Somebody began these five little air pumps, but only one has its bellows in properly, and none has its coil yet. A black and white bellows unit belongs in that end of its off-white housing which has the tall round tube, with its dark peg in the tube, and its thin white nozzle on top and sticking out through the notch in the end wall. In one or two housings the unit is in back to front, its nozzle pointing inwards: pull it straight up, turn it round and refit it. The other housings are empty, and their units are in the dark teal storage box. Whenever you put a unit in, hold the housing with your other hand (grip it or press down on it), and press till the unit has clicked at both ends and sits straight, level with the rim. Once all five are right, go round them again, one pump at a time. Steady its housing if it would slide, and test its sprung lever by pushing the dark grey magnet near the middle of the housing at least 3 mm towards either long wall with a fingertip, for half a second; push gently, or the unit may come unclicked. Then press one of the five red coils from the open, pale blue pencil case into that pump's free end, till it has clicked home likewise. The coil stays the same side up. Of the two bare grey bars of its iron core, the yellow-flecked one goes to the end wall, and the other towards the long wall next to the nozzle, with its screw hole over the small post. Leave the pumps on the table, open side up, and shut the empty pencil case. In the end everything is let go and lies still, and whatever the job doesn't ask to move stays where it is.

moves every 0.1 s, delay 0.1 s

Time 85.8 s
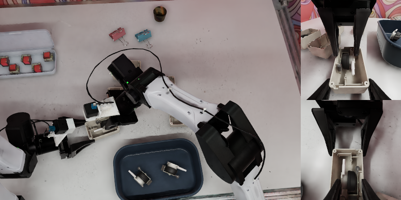C568 R476705316441578478464499593032 L465708311592523533534500406056

R501497498
R501497499 L500500500500500500490
R500497499
R500497499 L500500500500500500504
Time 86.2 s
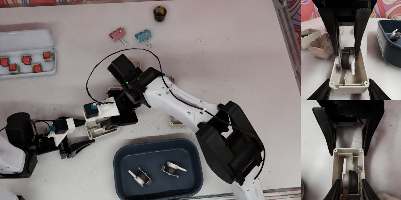C568 R477705316442578477464500593032 L465708311592523533534500406056

R499497500
R498495502 L500500500500500500490
R498495503
R498497502 L500500500500500500504
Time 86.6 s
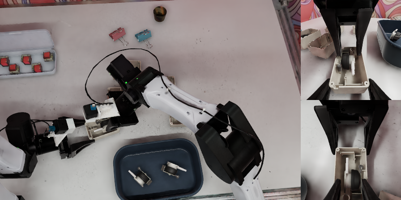C568 R477705315444579477464502593032 L465708311592523533534500406056

R499498502
R499498501 L500500500500500500490
R499498501
R499498501 L500500500500500500504
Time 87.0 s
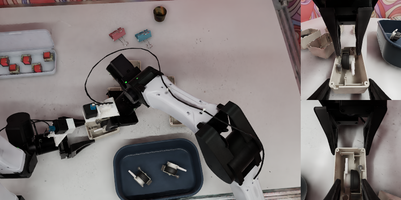C568 R477705315444579477464502593032 L465708311592523533534500406056

R499498501
R499498501 L500500500500500500490
hold
L500500500500500500504
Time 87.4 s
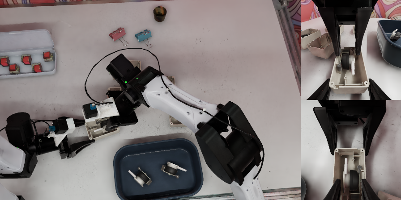C568 R477705316444579477464501593032 L465708311592523533534500406056

hold
L500500500500500500490
R500499499
R501499498 L500500500500500500504
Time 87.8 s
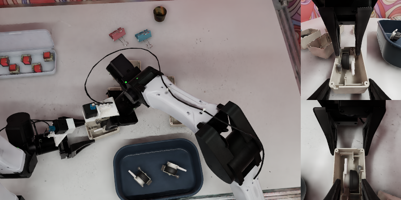C568 R477705316443579477464501593032 L465708311592523533534500406056

R501500497
R502500497 L500500500500500500490
R502500497
R502500496 L500500500500500500504
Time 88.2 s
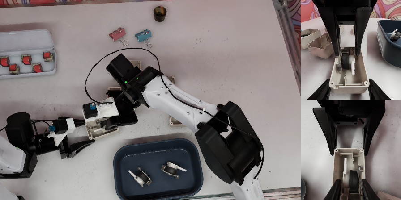C568 R477705316443579477464501593032 L465708311592523533534500406056

R502500496
R503500496 L500500500500500500490
R502499497
R501498498 L500500500500500500504
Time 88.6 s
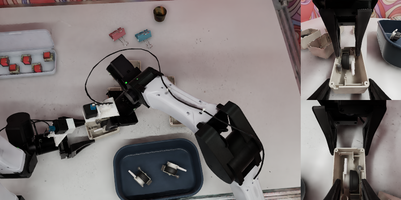C568 R477706316443579477464501593032 L465708311592523533534500406056

R500496499
R500496499 L500500500500500500490
R500497499
L500500500500500500504
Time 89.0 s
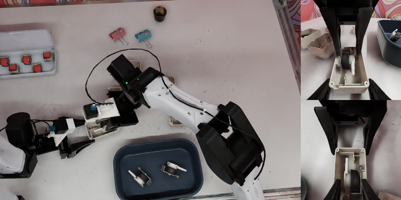C568 R477705315443579477464501593032 L465708311592523533534500406056

hold
L500500500500500500490
hold
R500502500 L500500500500500500504
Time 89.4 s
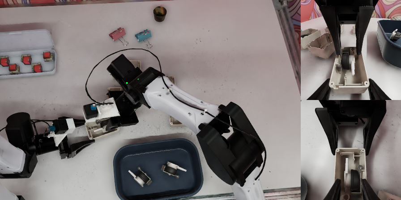C568 R477705315443579477464501593032 L465708311592523533534500406056

R499503500
R499505500 L500500500500500500490
R499508500
R499511500 L500500500500500500504
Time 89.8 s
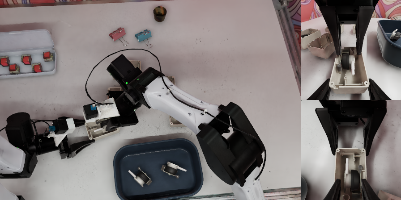C568 R477705315443579477464501593032 L465708311592523533534500406056

R499513500
R500513501 L500500500500500500490
R500512501
R500511501 L500500500500500500504
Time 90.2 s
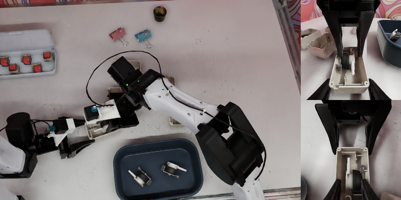C568 R477706315443579477464501593032 L465708311592523533534500406056

R500510501
R500510501 L500500500500500500490
R500510501
R500509500 L500500500500500500504
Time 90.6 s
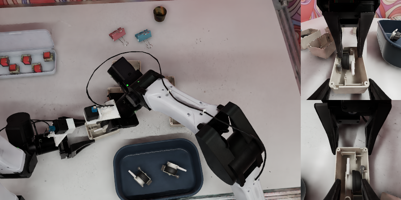C568 R477707315443579478464500593032 L465708311592523533534500406056

R500508500
R501507500 L500500500500500500490
R501506500
R501503500 L500500500500500500504
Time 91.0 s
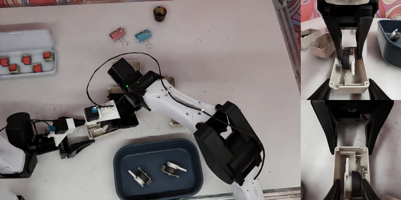C568 R477708315443579477464500593032 L465708311592523533534500406056

R501503500
R500503500 L500500500500500500490
R500502501
R500502501 L500500500500500500504
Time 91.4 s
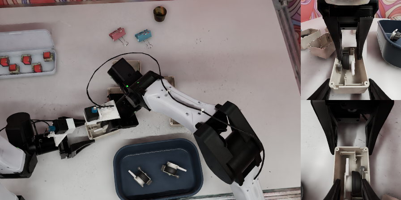C568 R477708315443579477464501593032 L465708311592523533534500406056

R500502501
L500500500500500500490
hold
R500502501500500499482 L500500500500500500504
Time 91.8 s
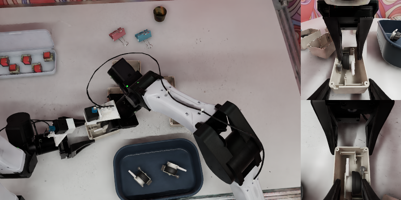C568 R477708315443579477464501593032 L465708311592523533534500406056

R500501501501500499482
R502501499500500499490 L500500500500500500490
R501501500501500499494
R501501500501500499494 L500500500500500500504
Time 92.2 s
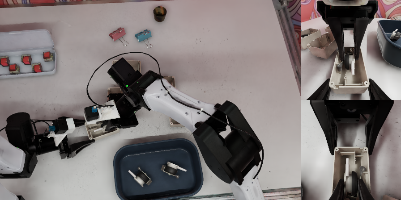C568 R477708315442578477464501593021 L465708311592523533534500406056

R501501501501500499494
R501501501501500499504 L500500500500500500490
hold
L500500500500500500504
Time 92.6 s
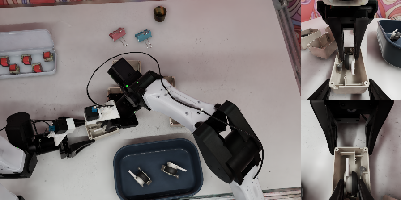C568 R477708315443578477464501593021 L465708311592523533534500406056

hold
L500504500499499501490
L499507500498499502490
L497515499495497503504
